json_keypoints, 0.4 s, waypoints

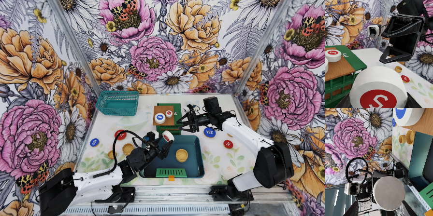R 268 -37 267, -9 97 -25, -6 -25 -97, 52. L 208 34 230, 70 -72 0, -69 -68 25, 63. Camera -133 47 886, 64 1 -77, -1 -100 -2
{"right": {"points": [278.9, -153.2, 295.9, 270.0, -28.4, 301.1, 265.5, -46.4, 232.0]}, "left": {"points": [124.5, 119.3, 229.6, 179.5, 5.3, 240.0, 237.3, 61.7, 219.2]}}

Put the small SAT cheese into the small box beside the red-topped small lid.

{"right": {"points": [292.6, -129.8, 309.5, 287.6, -10.4, 272.5, 294.7, -49.4, 213.7]}, "left": {"points": [124.5, 119.3, 229.7, 183.3, 9.0, 238.7, 233.5, 58.1, 220.6]}}
